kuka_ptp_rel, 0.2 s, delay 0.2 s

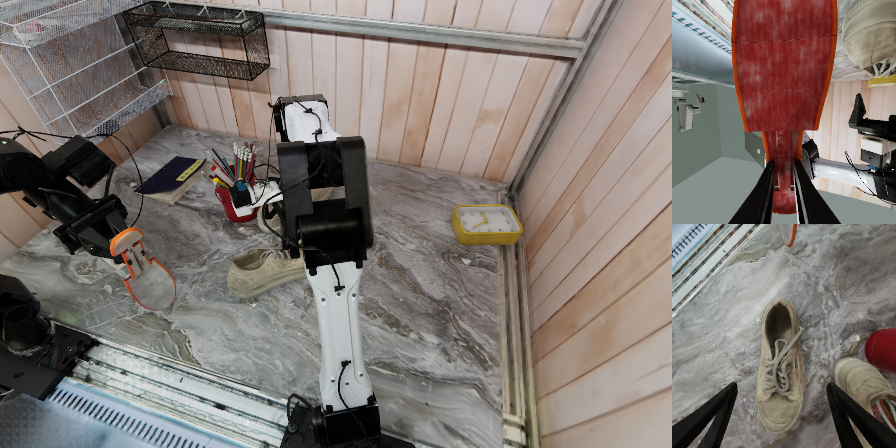R joints 27 122 109 -86 -24 -109, 303 -74 129, -33 30 -90, 72 70 -3, 93. L joints -19 64 43 -55 70 -104, 126 97 203, -23 -91 -34, 97 -24 -1, 21. Camera -103 -319 636, 65 20 -73, 29 -96 0

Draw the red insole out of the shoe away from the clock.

R: PTP_REL {A1 0.58, A2 -0.49, A3 -2.34, A4 4.63, A5 0.05, A6 0.41}
R: GRIP(92.8)
L: PTP_REL {A1 2.44, A2 2.22, A3 0.63, A4 -11.16, A5 -0.18, A6 16.60}
L: GRIP(0.0)
